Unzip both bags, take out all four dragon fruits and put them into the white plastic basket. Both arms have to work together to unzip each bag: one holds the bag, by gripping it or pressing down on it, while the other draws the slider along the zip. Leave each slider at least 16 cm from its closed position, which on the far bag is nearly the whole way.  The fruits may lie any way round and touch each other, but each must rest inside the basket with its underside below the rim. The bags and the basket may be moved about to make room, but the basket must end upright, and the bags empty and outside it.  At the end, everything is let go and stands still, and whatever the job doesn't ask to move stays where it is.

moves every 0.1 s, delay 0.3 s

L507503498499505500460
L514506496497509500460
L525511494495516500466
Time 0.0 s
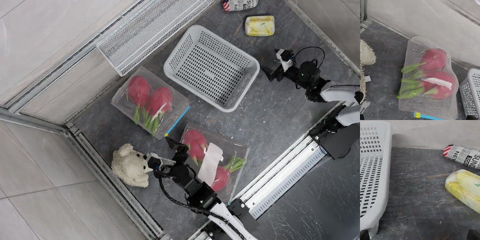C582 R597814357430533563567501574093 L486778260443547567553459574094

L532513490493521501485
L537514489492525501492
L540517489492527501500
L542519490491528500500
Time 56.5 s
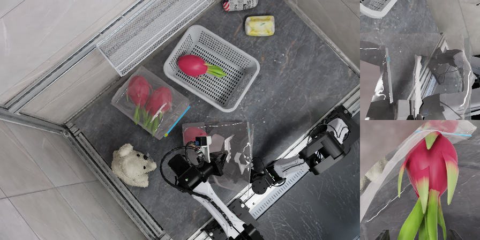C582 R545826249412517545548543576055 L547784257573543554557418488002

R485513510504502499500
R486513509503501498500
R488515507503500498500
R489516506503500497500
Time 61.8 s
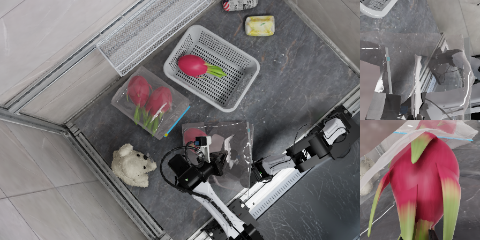C582 R538831255415516550552540575018 L547785257573543554557418488002

R540477494494508497500
R542475494494508498500
R540471498493509499500
R538467501493510500500
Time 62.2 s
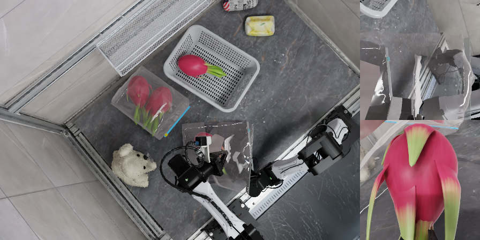C582 R548831251418525551557540572017 L547785257573543554557418488002

R537461504493510501500
R536457504493510503500
R536448507492509504500
R536439508491509506500
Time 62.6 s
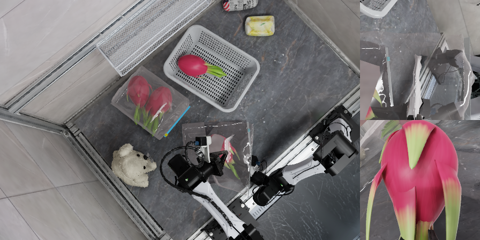C582 R561831248423535553564538567017 L547784257573543554557418488002

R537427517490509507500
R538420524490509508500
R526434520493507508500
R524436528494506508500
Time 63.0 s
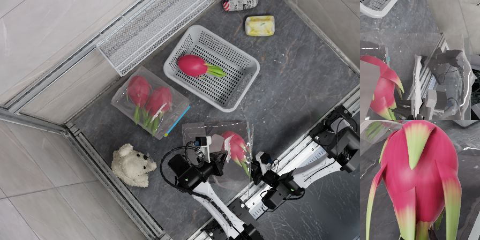C582 R574825250429543556571538560017 L547784257573543554557418488002

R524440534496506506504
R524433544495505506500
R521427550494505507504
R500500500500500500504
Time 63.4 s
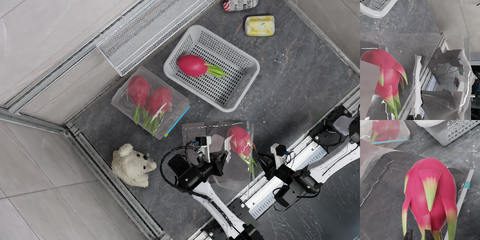C582 R582809256432546557574544551011 L547784257573543554557418488002

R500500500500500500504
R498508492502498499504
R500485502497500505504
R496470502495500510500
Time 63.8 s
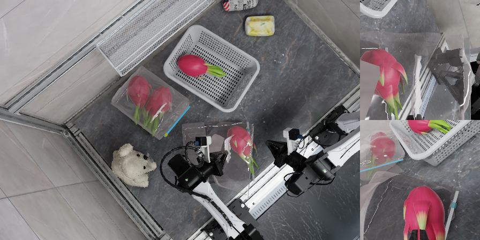C582 R587799266435549558576548544002 L547784257573543554557418488002

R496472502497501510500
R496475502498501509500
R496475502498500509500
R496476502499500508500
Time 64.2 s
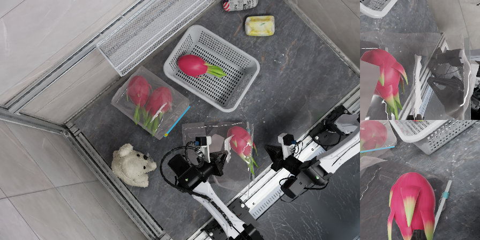C582 R588805264437552558578542547000 L547784257573543554557418488002

R496480501500500507500
R496488501501500505500
R497495500
R498499500
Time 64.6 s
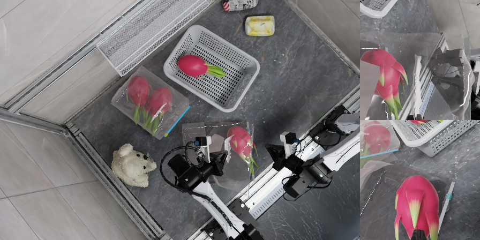C582 R588800264435551557576547545000 L547784257573543554557418488002

hold
hold
hold
hold
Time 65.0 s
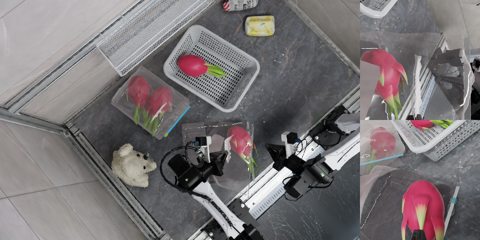C582 R587798264433548557574549545000 L547784257573543554557418488002

hold
R497506494501501495540
R494511489501501490540
R489519480502502483540
R489528475502502477527
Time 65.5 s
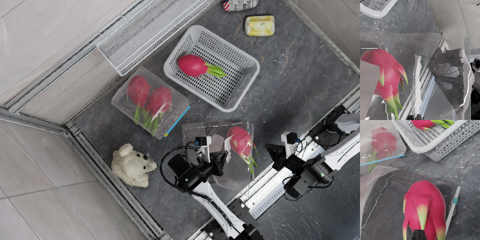C582 R587798264433548557574549545008 L547784257573543554557418488002

R491535473502502473519
R495538475502503471506
R500537477502503470500
R503537479503503470500
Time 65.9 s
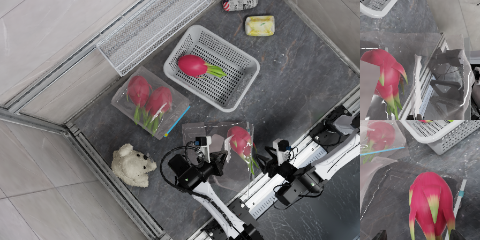C582 R581801257439554559579540546063 L547784257573543554557418488002

R508533480504503469500
R510530481504504469500
R510533494504504473500
R511534507505503477500
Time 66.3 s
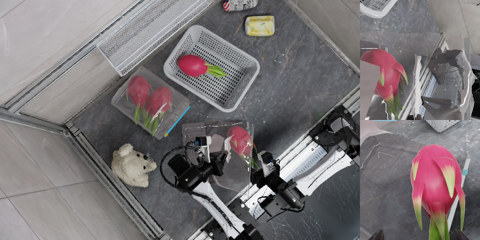C582 R575809247453565560587520545066 L547784257573543554557418488002

R512533516505503481500
R509528515503502486500
R508526512502501489500
R508525509502500491500
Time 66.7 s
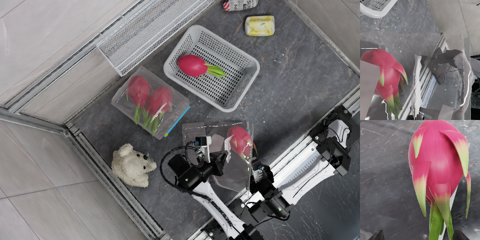C582 R573816244467571562590503543066 L547784257573543554557418488002

R506522507501500493500
R505520506500500494500
R505519506500501495500
R505518506500501495500
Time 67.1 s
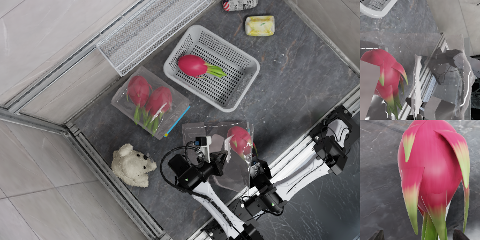C582 R573821248472571564590497542066 L547784257573543554557418488002

R504516505500501496500
R505513504500501496500
R506511502500501496500
R506509501500501495500
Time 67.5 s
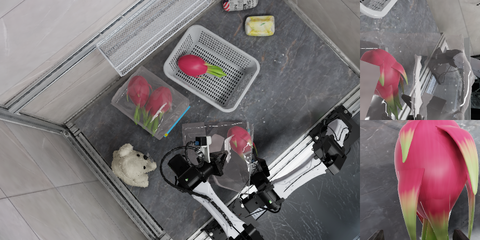C582 R573824250473572565590496542066 L547784257573543554557418488002

R507509501500500495500
R507509501500500495500
R507509501500501495500
R507508501500501496500
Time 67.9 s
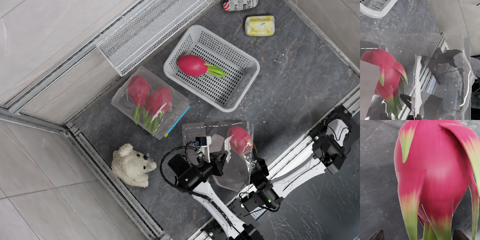C582 R572825251473572564590496542066 L547784257573543554557418488002

R506507501500501497500
R505506502501501497500
R504504502
R502503501
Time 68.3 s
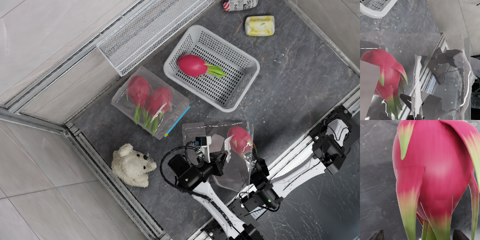C582 R573826250474573564590495543066 L547784257573543554557418488002

R502502501
hold
hold
R501494496
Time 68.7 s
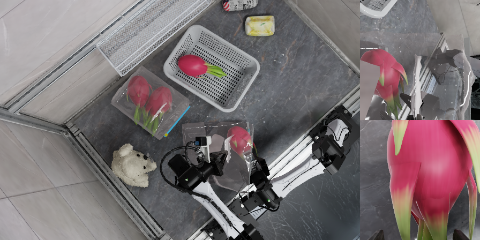C582 R574827251476573564590492542066 L547784257573543554557418488002

R502489492
R503482486
R505476482
R509474479
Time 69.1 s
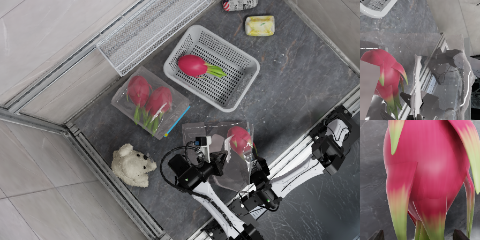C582 R574827251477573565590491542066 L547784257573543554557418488002

R511473479
R510482487
R507490494
R506496500
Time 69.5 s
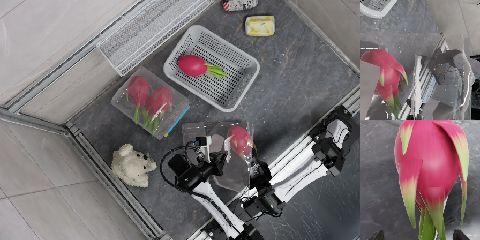C582 R575820246476573564591493542066 L547784257573543554557418488002

R503498499
R501498498
R500498497
R500498497
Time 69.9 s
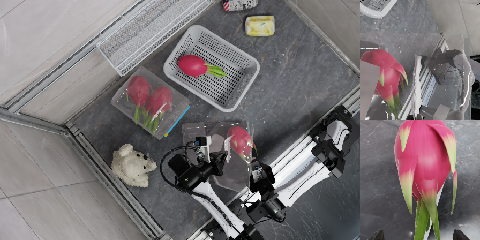C582 R577817244477572565591492541066 L547784257573543554557418488002

R500498497
R500499498
hold
hold
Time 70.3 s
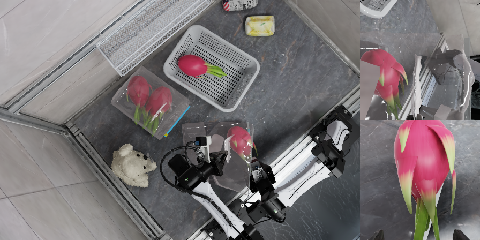C582 R577817244477572565591492541066 L547784257573543554557418488002

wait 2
R504512501502497497500
R507523502504494494500
R507534508505493493500
R502535511504493494500
R496531512502494497500
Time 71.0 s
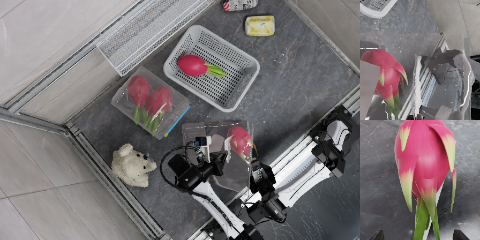C582 R577818244477572565590491542066 L547784257573543554557418488002

R492518507500496500500
R490513508499497502500
R489510511499498502500
R490510514
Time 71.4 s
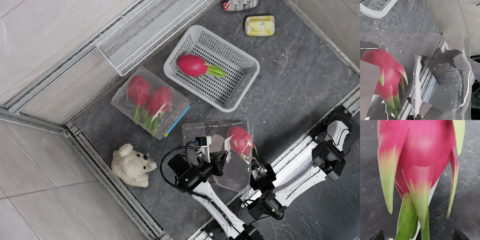C582 R581828246480571568586480546066 L547784257573543554557418488002

R490506512
R490504510500499503500
R491502509500498504500
R491502510500498504500
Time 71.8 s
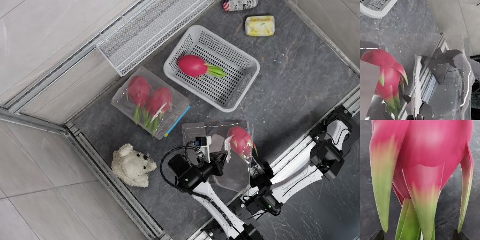C582 R580833249480571567586479547066 L547784257573543554557418488002

R491502511500499503500
R490498509500499504500
R492497507499499504500
R494497505499499503500
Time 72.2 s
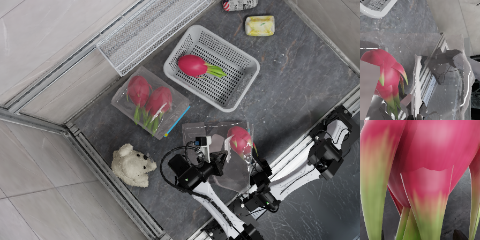C582 R579836251480571567586479547066 L547784257573543554557418488002

R495497504
R495496504
R495496504
R496497503
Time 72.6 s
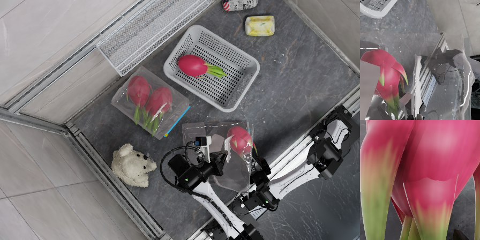C582 R578836252479570568586480548066 L547784257573543554557418488002

R497497502
R498496500
R499496499
R499496499
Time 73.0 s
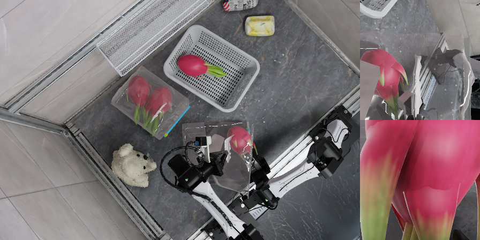C582 R577836253478571567586481548066 L547784257573543554557418488002

R500496499
R500496499
R500497500
R500498500
hold
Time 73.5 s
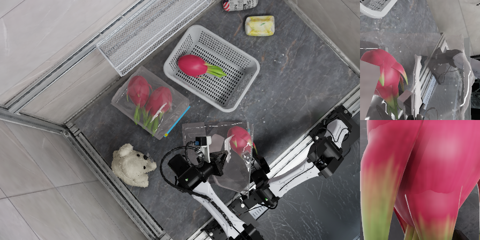C582 R577836253478571567586482548066 L547784257573543554557418488002

hold
hold
R501499500501500500460
R501500500501500500460
R500499501501500500460
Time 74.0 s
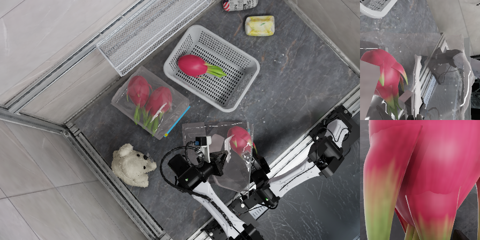C582 R577835253477571566586482548066 L547784257573543554557418488002

R500500501500500500473
R499500500500500500480
R500500500500500500483
R500500500500500500483
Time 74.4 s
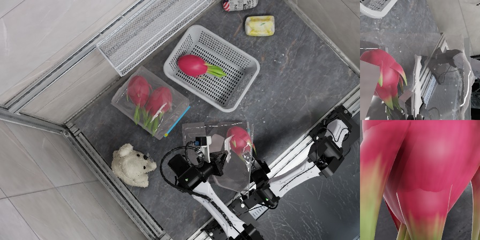C582 R577835253478571567586481548019 L547784257573543554557418488002

R499500500500500500483
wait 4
R501494499500501501504
R503489498499501502500
R509476503497503504500
R514465508496506507500
R522452518493509511500
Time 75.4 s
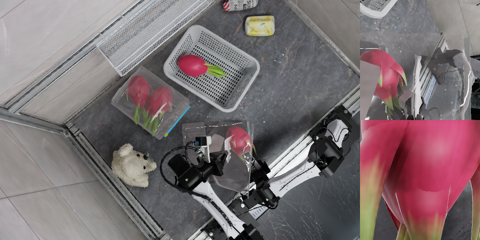C582 R577835253478571567586482548018 L547784257573543554557418488002

R527446525491511513500
R527446533490513514500
R523448537488513514500
R516453544488514514500
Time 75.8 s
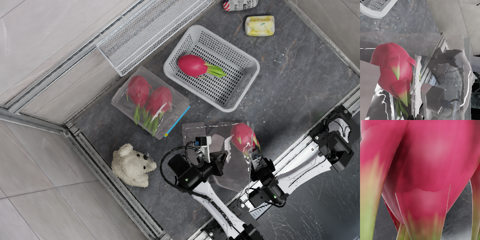C582 R580823256474572564589492545018 L547784257573543554557418488002

R511458548488513513500
R502462549488511513500
R495466549487509513500
R487474543488506512500
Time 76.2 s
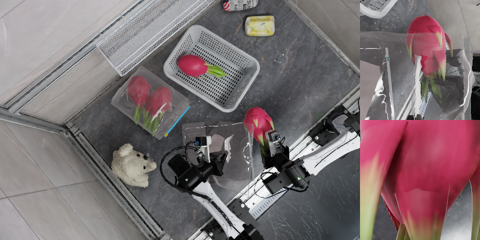C582 R587803268469575558594514532018 L547784257573543554557418488002

R483482535489503510500
R480488526491501508500
R482496515493498505500
R481496511493498506500
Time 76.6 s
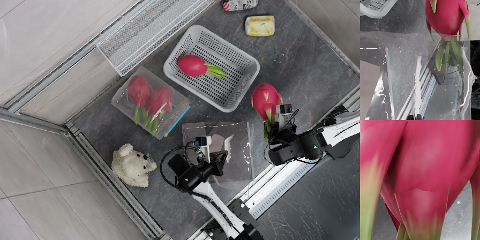C582 R587790286465577553593532515018 L547784257573543554557418488002

R480495509493498507500
R480493510494499508500
R480492509494499508500
R481492506495498508500
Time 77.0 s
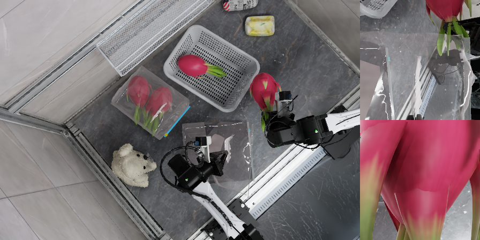C582 R584788294464579550593536510018 L547784257573543554557418488002

R481491503495498508500
R482490502496498508500
R482489502496498508500
R482490503496498508500
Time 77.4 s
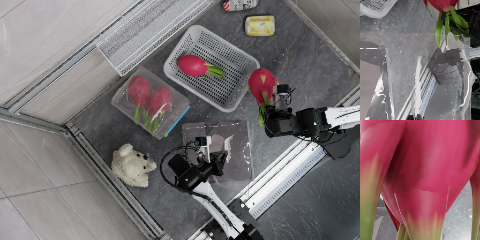C582 R582787299463580547592538506018 L547784257573543554557418488002

R482490504496499508500
R484491501497499508500
R485491498498498507500
R486493497498498506500
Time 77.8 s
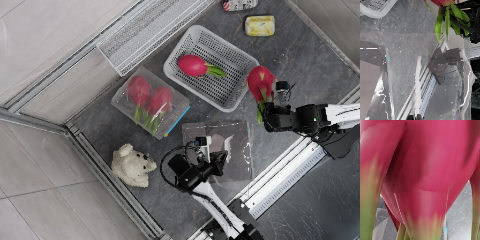C582 R581787301462580546591540505018 L547784257573543554557418488002

R486493497498498506500
R486493497498498506500
R487494497498498506500
R489495498499498505500
